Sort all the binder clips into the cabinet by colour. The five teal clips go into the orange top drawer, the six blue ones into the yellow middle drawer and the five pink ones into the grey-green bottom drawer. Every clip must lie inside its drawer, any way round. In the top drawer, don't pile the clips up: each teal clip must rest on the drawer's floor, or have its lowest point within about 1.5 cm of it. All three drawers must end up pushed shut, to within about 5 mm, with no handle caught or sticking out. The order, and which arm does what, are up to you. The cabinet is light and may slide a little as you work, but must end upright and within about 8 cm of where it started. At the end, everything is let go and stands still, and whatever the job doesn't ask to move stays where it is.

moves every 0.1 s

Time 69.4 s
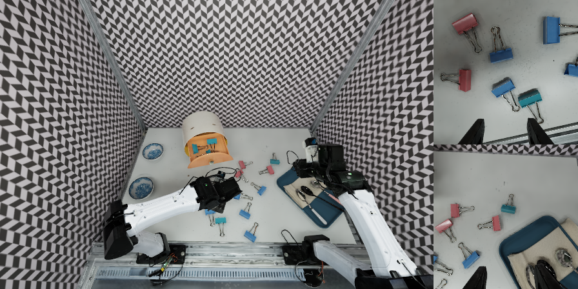C551 R588658352493571570600501510046 L498683321502593536595509470040

L504517481503484497500
L505519483503482497500
L505521481503481497500
L507527475502480497500
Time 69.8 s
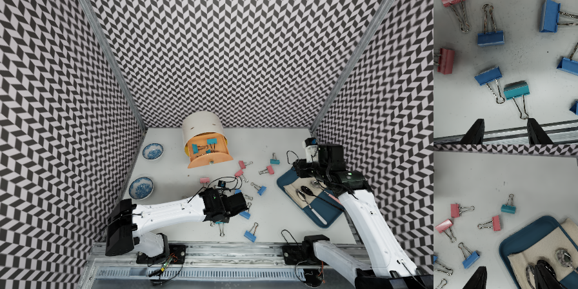C551 R588658352493571570600501510046 L502691311501594534599505484040

L503521482503484498500
L503521484503483498500
L504521484503483498500
L504524482503484498500
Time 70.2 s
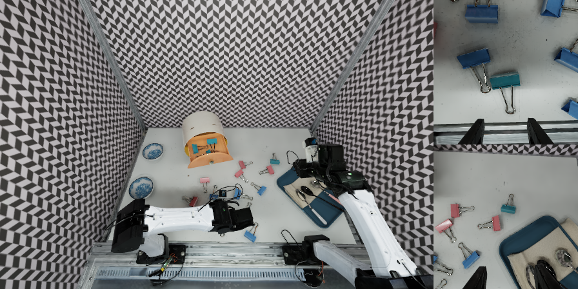C551 R588658352493571570600501510046 L506698304500594533600501497040

L501523484503486499500
L498520493503488499500
L496517500503492499500
L494516503503494500500
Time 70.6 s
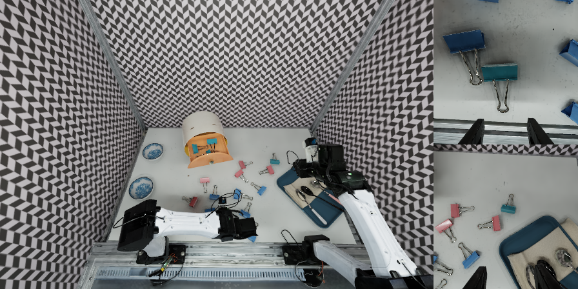C551 R588658352493571570600501510046 L507704301499595533600499506040

L493515504503497501500
L494513503503498502500
L494512503503498502500
L493512503503498503500
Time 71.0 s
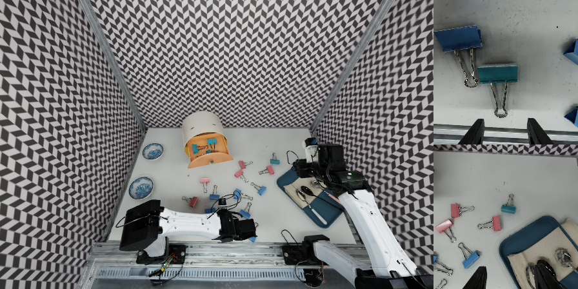C551 R588658352493571570600501510046 L508707301499595533600498507040

L492512504503498503500
L492510504503498503500
L491507503503499503500
L491504503503499503500
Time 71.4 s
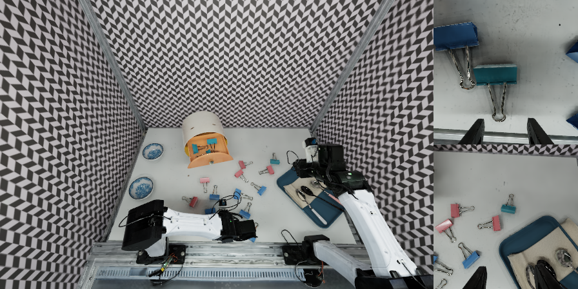C551 R588658352493571570600501510046 L508709301500594533600498508040

L490503503503499503500
L490503503503499503500
L489503503503499503500
L489502503503499503500
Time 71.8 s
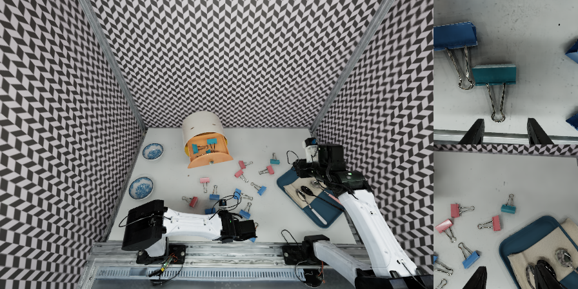C551 R588658352493571570600501510046 L508709301500594533600497508040

L489502503503499504500
L490501503503499503500
L490501503503499503500
L490501503503499503500
L490501503503499503500
L490501503503499503500
L491501504503499503500
L493499503503499502500
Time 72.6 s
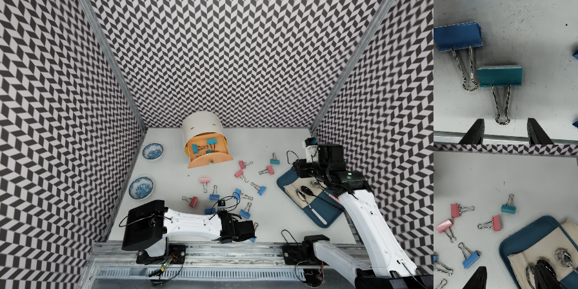C551 R588658352493571570600501510046 L507710301498594534600499508040

L495498503
L496498502
L496498502
L496499501
L496498501
L496498501
L496498501
L496498501
L496498501
L496498501
L496498501
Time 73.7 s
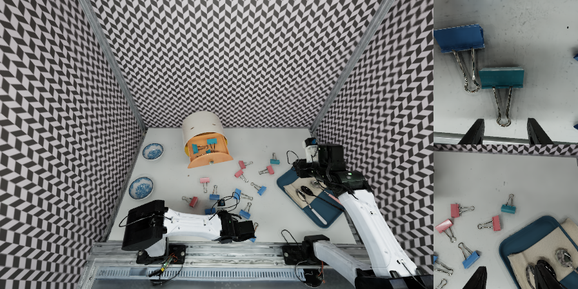C551 R588658352493571570600501510046 L506710302498594535600499509040

L497498501
L498498501
hold
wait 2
L499509503500499500500
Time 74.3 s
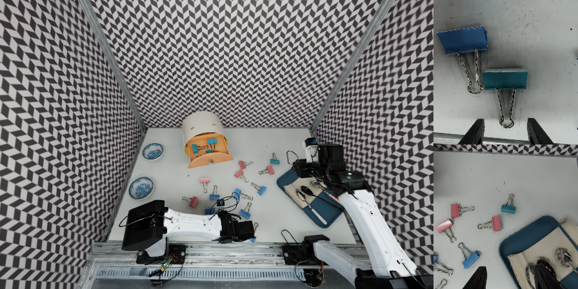C551 R588658352493571570600501510046 L506710302496594535600500509040

L497519505500498500500
L498526506
L502528508
L506523507
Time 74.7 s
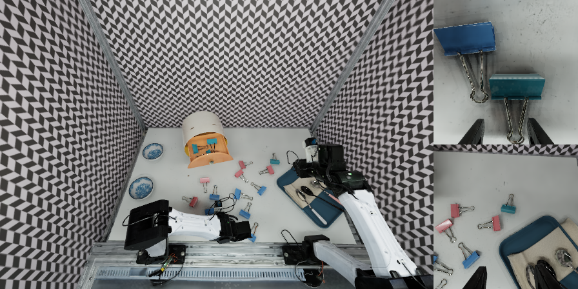C551 R588658352493571570600501510046 L503717303494594535599502511040

L508517506
L508511504
L506508504
L503507503500501500467
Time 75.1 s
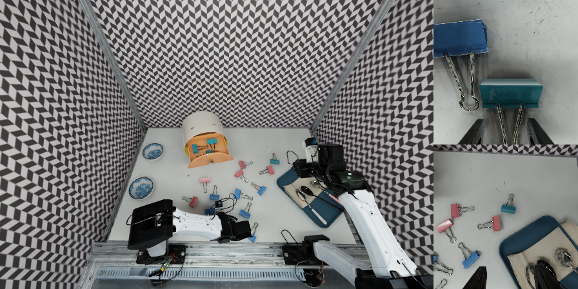C551 R588658352493571570600501510046 L504719304497593535599499512033

L502507503500501501467
L501506502500501501483
L501506502500501501488
L501506502500501501488
L501506501499501501488
L502490497
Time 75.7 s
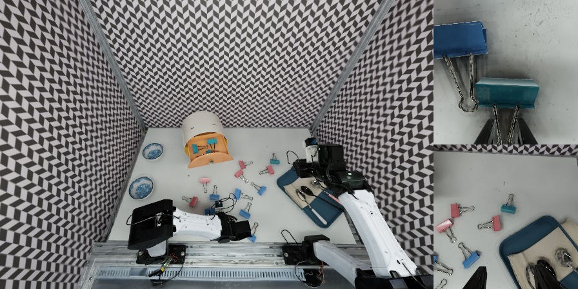C551 R588658352493571570600501510046 L504719304497593536599499512020

L503474493
L502457496500501501490
L504443501501500498490
L496440517504499498490
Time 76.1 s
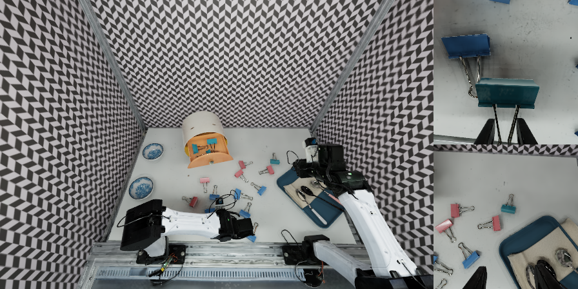C551 R588658352493571570600501510046 L505707304498593536599498512020

L486443532505499500490
L480445543507499502490
L479445549508500502490
L482444548508502501490
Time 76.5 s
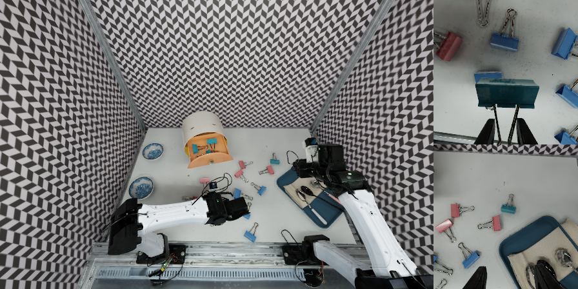C551 R588658352493571570600501510046 L500690317497591542598495517020

L483444548508503500490
L484443548508504500490
L485443548508505500490
L486443548509505500490
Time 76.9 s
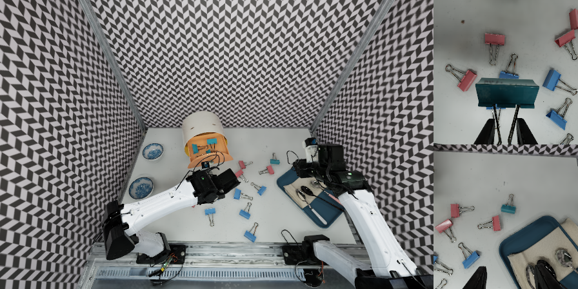C551 R588658352493571570600501510046 L494676330497588547598493519020

L486443548509505500490
L487443548509504499490
L488444549509504499490
L490448550507504500490
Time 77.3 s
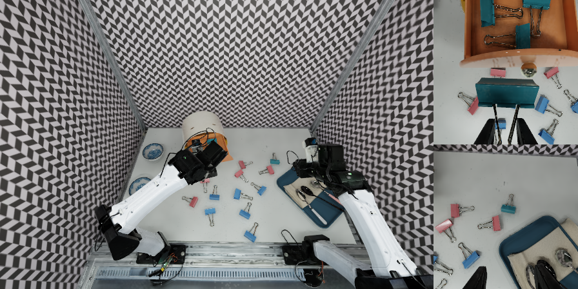C551 R588658352493571570600501510046 L487655347498583556597488520020

L491451550506505500490
L493454552505505500490
L493457553504505499490
L497477551498505500490
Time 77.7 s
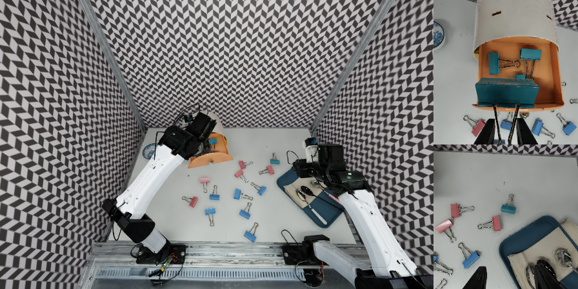C551 R588658352493571570600501510046 L481639364497578562597487522020

L501497547493505502490
L504513540490505503490
L509529529487505503490
L510537519486504502490
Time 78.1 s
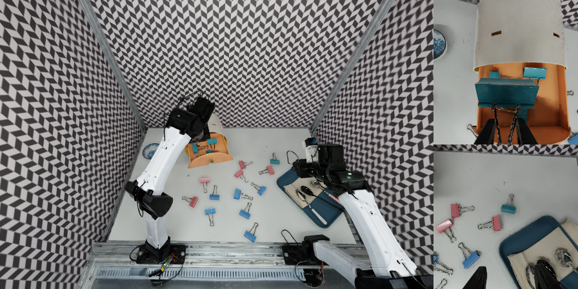C551 R588658352493571570600501510046 L480643376492584554597494523020

L511538514486503502490
L511528513490503500490
L511524513493502499490
L509521511495502498490
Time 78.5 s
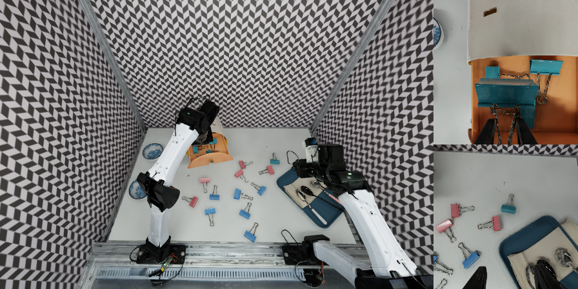C551 R588658352493571570600501510046 L481653378488590543597502523020

L508519511496501498490
L508520512496501498490
L509522513496501498490
L509521512496501498490
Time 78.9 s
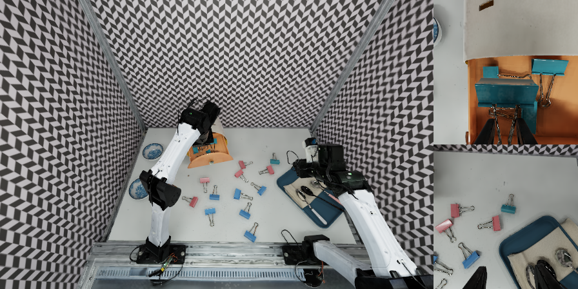C551 R588658352493571570600501510046 L481657378487591540597504523020

L509519512496501498490
L508518512497501498490
L508517512497501498490
L508513511498501497490
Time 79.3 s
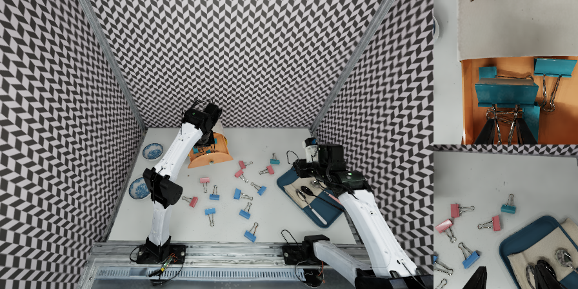C551 R588658352493571570600501510046 L482661379485592537597506523020

L508510510499501497490
L507508509499501496490
L507507509500501496490
L507506509500501496490
L507506509500501496490
L507506509500501496490
L507506509500501496490
L507506509500501497490
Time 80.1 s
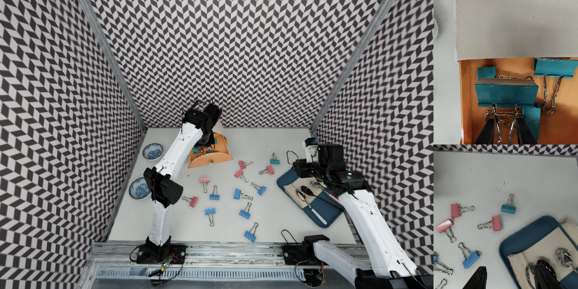C551 R588658352493571570600501510046 L482661379486592536597506523020

L507506509500501497490
L507505509500501497490
L507503508501501497490
L506502508501501497490
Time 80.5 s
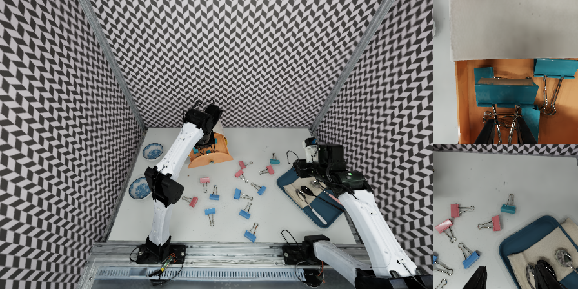C551 R588658352493571570600501510046 L482663380486593535597506523020

L505501507501501497490
L506501507501501497490
L505501508502501497490
L505501508502501497490
L505501508502501497490
L505501507501501497490
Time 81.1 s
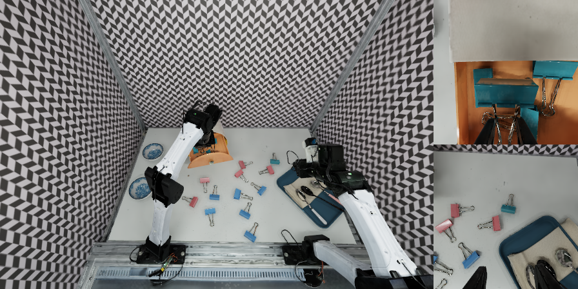C551 R588658352493571570600501510046 L483663380486593535597505523020

L505501506
L504501505
L504501505
L504501505
L504501505
L504501505
L504501505
R500510511497502500500 L504506511502501499490
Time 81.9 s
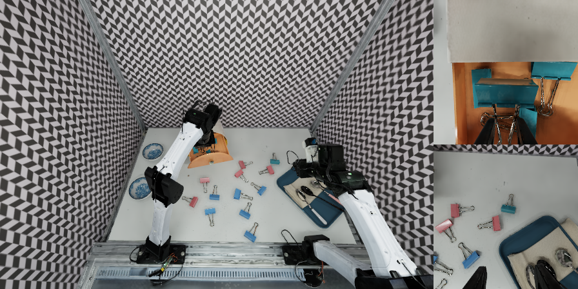C551 R588658352493571570600501510046 L483663381488593535597504523020

R499521522494503501500 L503511516503501499490
R499527530491504501500 L501515518503500499490
R498527534491505501500 L500519519
R499525536492506501500 L500517521
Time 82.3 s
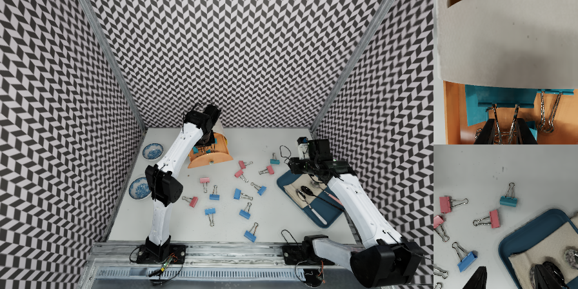C551 R587670360494580559600502508046 L483666385488592537597503524020

R499515535496507501500 L500515521
R500516536496507501505 L501515517
R500520536495508501505 L501511513
R501521535494508500500 L502507510
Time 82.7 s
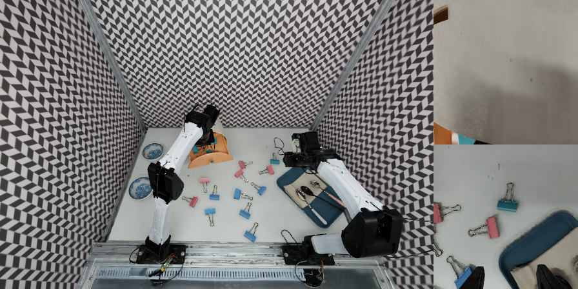C551 R587678370496585552600504502051 L482670389488592537597503524020

R501523535493508500500 L502504507501501500514
R500524535493508500500 L502503505501501500513
R500523534493507499500 L502502504501501500511
R501526532492507499505 L502502503
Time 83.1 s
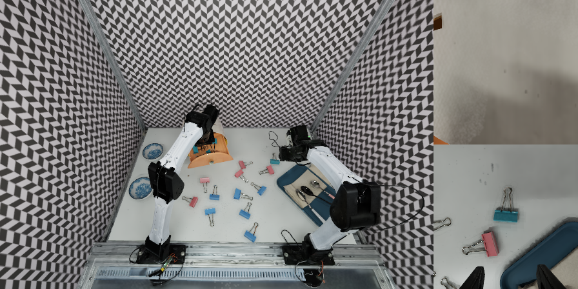C551 R586686381498589545600504496052 L482671390488592538597503523031

R501527532491508499505 L501502502
R501528528490508498500 L501502501
R502533525489507498500 L501502501
R502537521489507498500 L501502501
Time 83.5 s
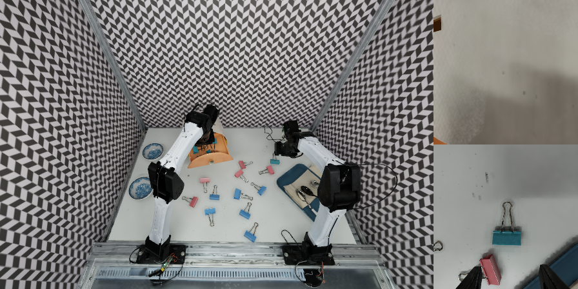C551 R586695392501592539599503490055 L482671391489592538597502523031

R503532515491506498500 L501502501
R504534510493505498500 L502491491
R505535508496503498500 L504480481
R504527506498502498500 L504480481
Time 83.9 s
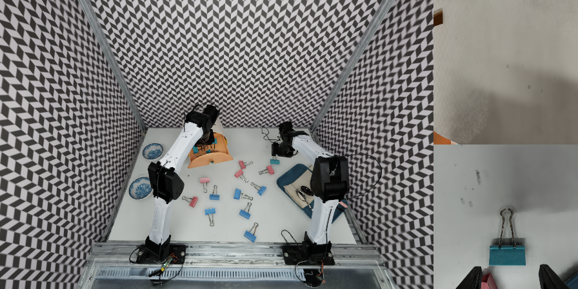C551 R586704396502594533599502488055 L482670389488592537597504523031

R504519505 L501469475
R504512501498502498500 L498461469502501499500
R505511498497502498500 L496461471
R505511497497502498500 L483461472504503498500
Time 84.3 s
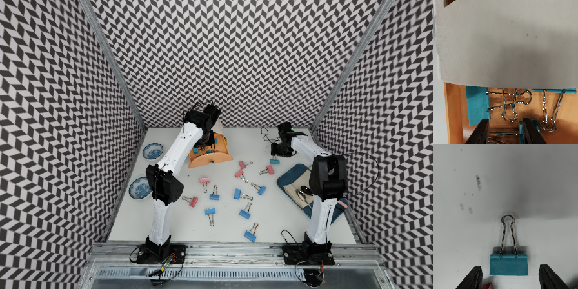C551 R586706398502594535599502488055 L482665383488593536598504521031

R505511497497502498500 L472466474505505498500
R505511497497502498500 L465473473504508498500
R505511496497502498500 L462478475504510497500
R505511496497502498500 L465482477505511497500
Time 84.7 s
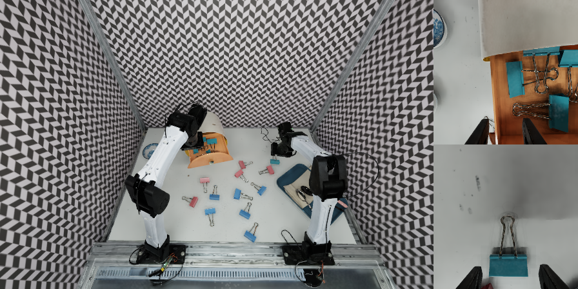C551 R586706398502594535599502488055 L470659374491592537599503517031

R504510496497502499500 L469487476505513497500
R503510496497502499500 L473491474505514497500
R503510496497502499500 L475494472505514497500
R503510496497501499500 L478495473505514497500
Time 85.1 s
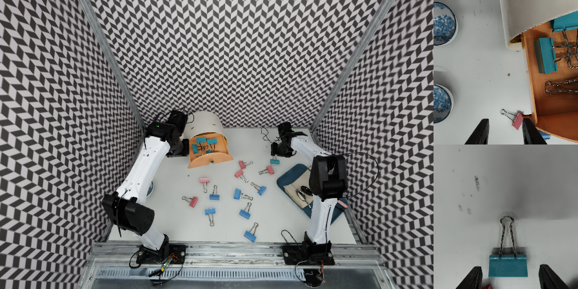C551 R586706398503594535599502487055 L460658366495592538600502508031

R503510496497501499500 L487494481505512498500
R503509496497501499500 L491495485505511498500
R503510496497501499500 L494497487504510498500
R503509496497501499500 L493500485503508498500
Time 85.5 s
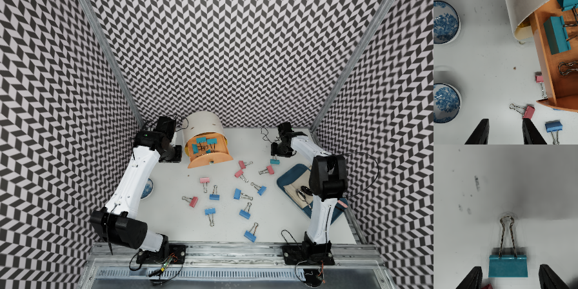C551 R586706398503594535599502487055 L454659359499592540600501499031

R502509496497501499500 L494497486504507498500
R502509496497501499500 L496496488504506498500
R503510496497501499500 L497496491504505498500
R503509496497501499500 L498497492504505498500
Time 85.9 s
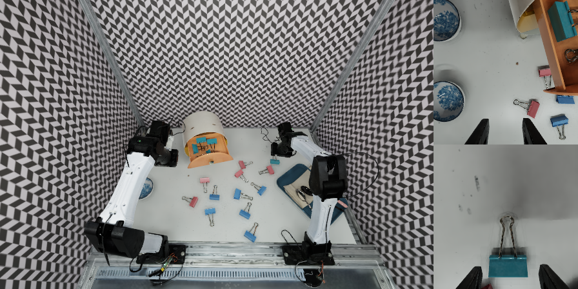C551 R586706398503594535599502487055 L451660356501591541600501495031

R503509496497501499500 L498497493503504498500
R502509496497501499500 L498497492503504498500
R503509496497501499500 L498496493503504498500
R503509496497501499500 L500496494503503498500
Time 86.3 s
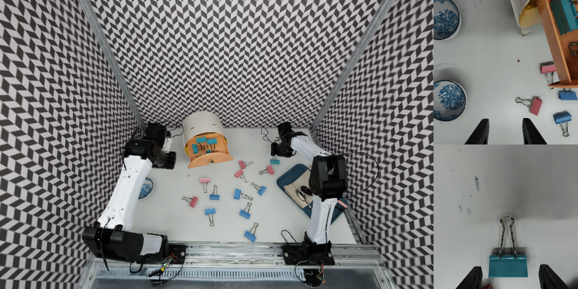C551 R586706398503594535599502487055 L449660354502591541600501493031

R503510496497501499500 L502495496503503498500
R502509496497501499500 L503496497503502498500
R502509496497501499500 L503496498503502498500
R502510496497501499500 L502496498503501498500
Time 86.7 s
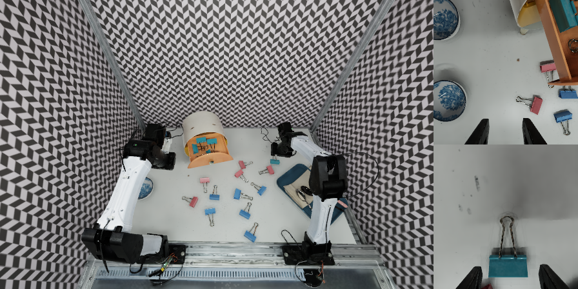C551 R586706398503594535599502487055 L449660353503591541600501492031

R503509496497501499500 L502495498503501498500
R503509496497501499500 L502495498503501498500
R503509496497501499500 L503495498503501498500
R503509496497501499500 L503495498503501499500
R502509496497501499500 L502495498503501499500
R502509496497501499500 L502495498503501498500
R502506496 L502495498503501498500
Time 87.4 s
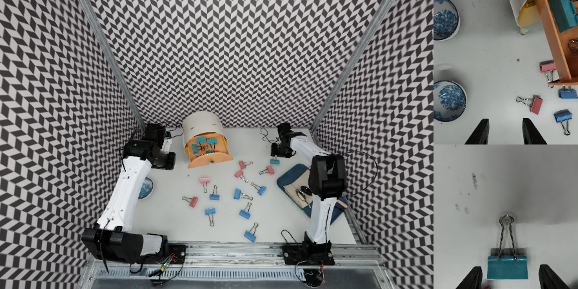C551 R586707398503594534599502487055 L449660353503591541600501491031

R502504497 L503495498503501498500
R502503497 L503495498503501499500
R501503497 L503495498503501499500
R501503497 L503495498503501498500
R501503497 L503495498503501498500
R502503497 L503495498503501499500
R502503497 L503495498503501499500
R501503497 L503495498503501498500
R501503497 L503495498503501498500
R501503497 L503495498503501499500
R501503497 L503495498503501499500
R501503497 L502495498503501498500
R501503497 L502495498503501499500
R500505498498501500489 L503495498503501499500
R499507500499501500489 L503495498503501498500
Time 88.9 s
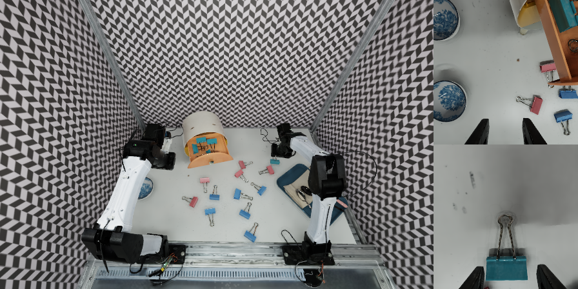C551 R586708397504594533599501486048 L449660353503591541600501491031

R499508503499501500494 L503495498503501498500
R499507505 L503495498503501499500
R499506507 L503495498503501498500
R499503510 L503495498503501498500
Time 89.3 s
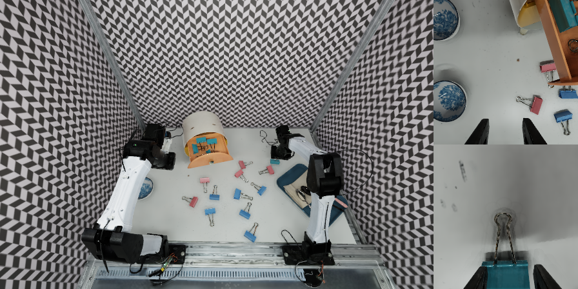C551 R587713397504596529599500485045 L449660353503591541600501491031

R498500512 L503495498503501499500
R498496513504500500500 L503495498503501498500
R499496513504500500500 L503495498503501498500
R499497513504500500500 L503495498503501499500
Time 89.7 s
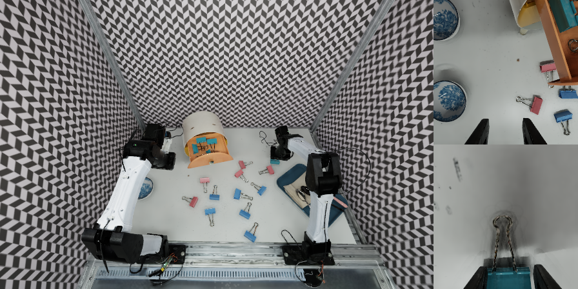C551 R587715397504596528599500485045 L449660353503591541600501491031

R499499513504500500500 L503495498503501499500
R499501513504500500500 L503495498503501498500
R499501513504500500500 L503495498503501498500
R499500514504500500500 L503495498503501499500
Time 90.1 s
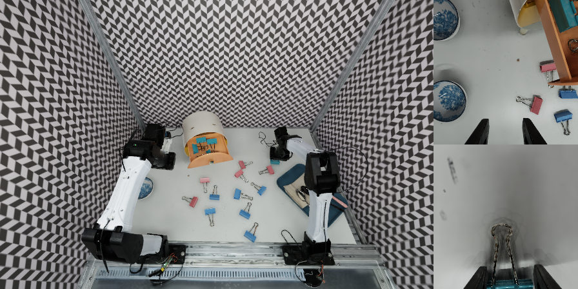C551 R587718398505596528599499485045 L449660353503591541600501491031

R499500513504500501500 L503495498503501498500
R499498513504500501500 L502495498503501498500
R499499512504500501500 L503495498503501498500
R499502511504499501500 L503495498503501499500
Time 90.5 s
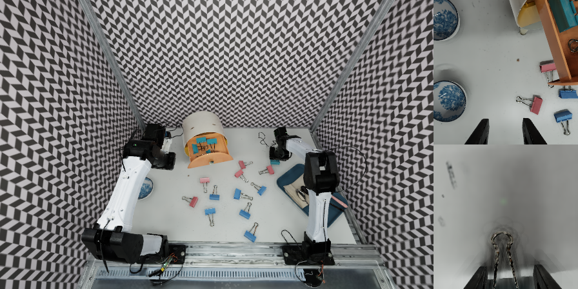C551 R587719400505596529599500485045 L449660353503591541600501491031

R498504510503499501500 L502495498503500499500
R498506509 L502495498503500499500
R498509507 L502495498503500498500
R498511506 L502495498503501499500
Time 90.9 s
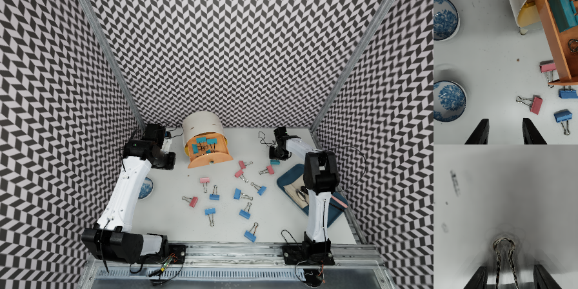C551 R587719401505595531599500485045 L449660353503591541600501491031

R498514505 L503495498503501499500
R500500500500500500500 L503495498503500499500
R500500500 L502495498503500499500
L502495498503501499500
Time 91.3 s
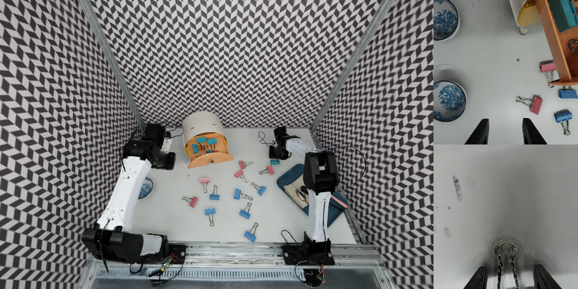C551 R586719402504594533599501485045 L449660353503591541600501491031

L503495498503501499500
R500501499500500500463 L503495498503501499500
R500501499500500500463 L502495498503500499500
R500501499500500500481 L502495498503500499500
